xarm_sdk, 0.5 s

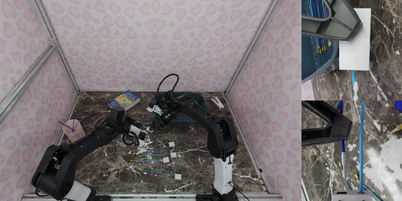R 325 2 147, -23 71 -67, 59 -44 -67, 24. L 348 75 141, 47 -67 -58, -56 28 -78, 1. Camera -133 39 890, 66 -3 -75, -2 -100 3
right.set_servo_cartesian([324.7, 2.3, 147.3, -134.8, -18.4, 35.4])
right.set_gripper_position(228)
left.set_servo_cartesian([347.7, 74.5, 140.6, -126.7, -14.2, -134.4])
left.set_gripper_position(8)

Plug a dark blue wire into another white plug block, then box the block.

right.set_servo_cartesian([324.3, 2.0, 147.3, -134.8, -18.2, 35.4])
right.set_gripper_position(108)
left.set_servo_cartesian([345.5, 67.3, 144.4, -126.1, -15.6, -137.2])
left.set_gripper_position(0)
